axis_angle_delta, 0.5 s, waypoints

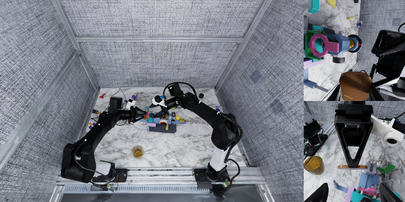R 308 49 237, -19 90 -40, 97 23 6, 71. L 292 106 219, 22 -90 -37, 7 -36 93, 39. Camera -132 55 878, 63 0 -78, 0 -100 0

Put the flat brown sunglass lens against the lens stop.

right position: 0.0 0.0 0.0; gripper: 7.1
left position: 0.4 -0.1 0.4; rotation: -0.38 -0.87 -0.32 1.2; gripper: 2.5
